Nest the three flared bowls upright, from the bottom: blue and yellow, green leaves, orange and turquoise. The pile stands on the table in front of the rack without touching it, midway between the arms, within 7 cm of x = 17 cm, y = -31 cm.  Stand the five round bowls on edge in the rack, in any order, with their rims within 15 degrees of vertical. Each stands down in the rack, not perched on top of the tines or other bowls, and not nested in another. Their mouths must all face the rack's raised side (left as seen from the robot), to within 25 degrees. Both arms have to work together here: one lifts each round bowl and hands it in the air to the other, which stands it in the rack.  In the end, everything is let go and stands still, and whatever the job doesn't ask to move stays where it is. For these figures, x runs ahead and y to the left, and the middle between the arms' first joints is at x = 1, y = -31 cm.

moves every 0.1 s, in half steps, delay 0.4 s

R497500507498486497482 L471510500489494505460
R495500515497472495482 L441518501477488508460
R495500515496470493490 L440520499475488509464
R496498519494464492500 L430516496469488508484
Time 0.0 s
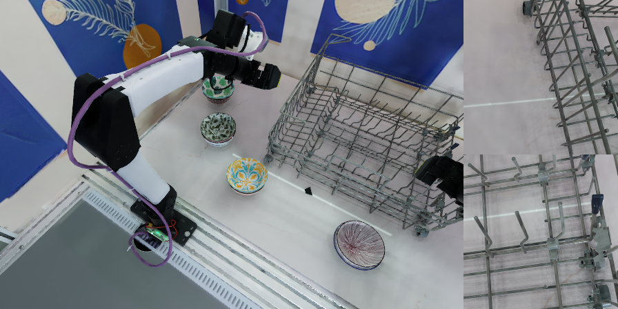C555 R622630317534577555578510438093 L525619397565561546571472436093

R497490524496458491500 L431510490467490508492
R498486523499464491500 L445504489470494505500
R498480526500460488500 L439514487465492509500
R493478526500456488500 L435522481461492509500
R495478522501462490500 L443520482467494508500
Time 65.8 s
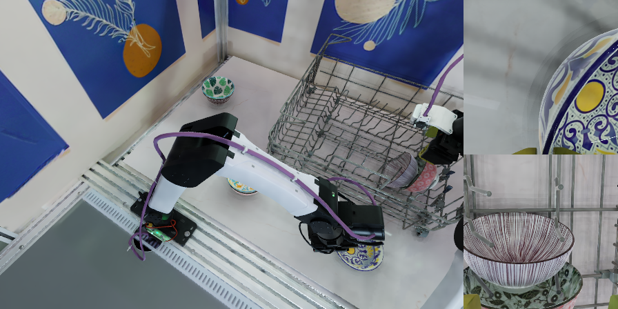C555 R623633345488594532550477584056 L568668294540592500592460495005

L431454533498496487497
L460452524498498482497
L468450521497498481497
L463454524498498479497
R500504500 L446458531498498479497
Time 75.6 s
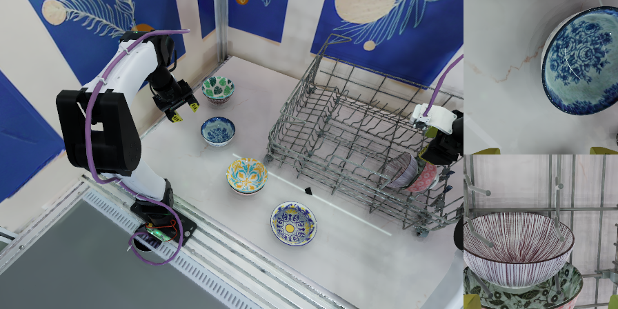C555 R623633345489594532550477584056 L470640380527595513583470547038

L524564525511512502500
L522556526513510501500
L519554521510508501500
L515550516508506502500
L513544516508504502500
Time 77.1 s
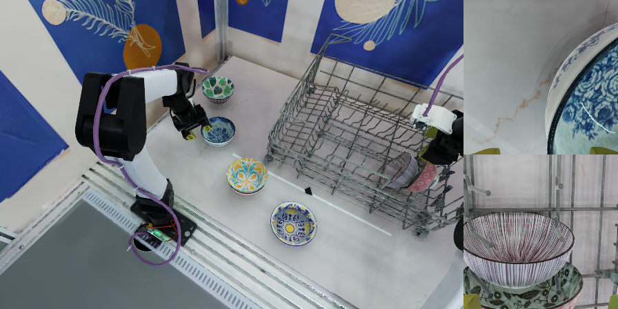C555 R623633345489594532550477584056 L477665383528596509588471536038

L503518498
L503518498
L502514499
L499508503
L498504504
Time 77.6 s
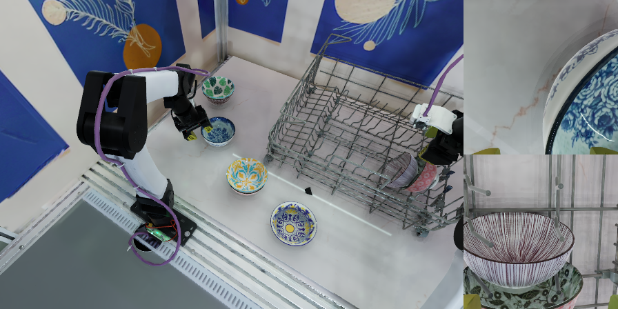C555 R623633345489594532550477584056 L477667383528595509589470535038

hold
hold
hold
hold
hold
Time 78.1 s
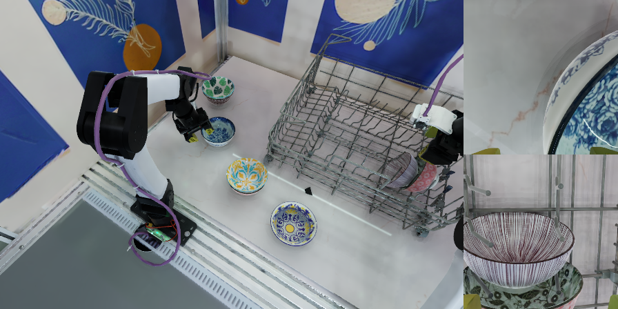C555 R623633345489594532550477584056 L478668383528595510589470536038

hold
R479488483507498510519 L501500497500502500463
R458474465514494517519 L501500497500502500463
R443456454522492522511 L501500497500502500484
R439412454536492522500 L499480498
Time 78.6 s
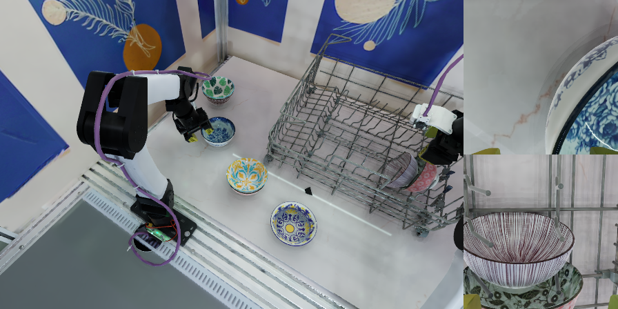C555 R623633345489594532550477584056 L478668383527596510589471536038

R435392459543492522500 L499460498
R434402462541492523500 L500444500
R430418460538490525500 L509424489504502495497
R429428458535488527500 L521406481511504488497
R432430459535490527500 L527400472515504483497
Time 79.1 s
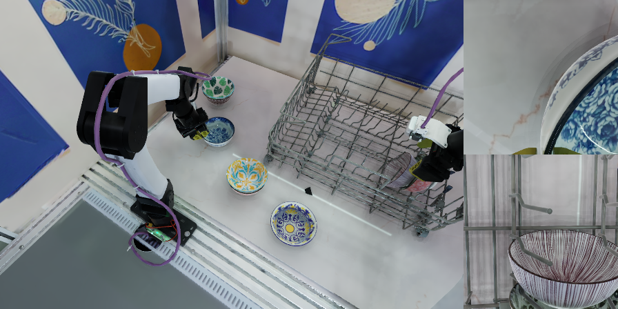C555 R616635337477592532551483584075 L478668383527596510589471536005

R429426458536488526500 L542404458518508473497
R424428454538488528500 L553414446517510465497
R424430454538488528500 L560428434516512458497
R420432452538488528500 L562438423510514457497
R420432452538490528500 L565442421508514454497
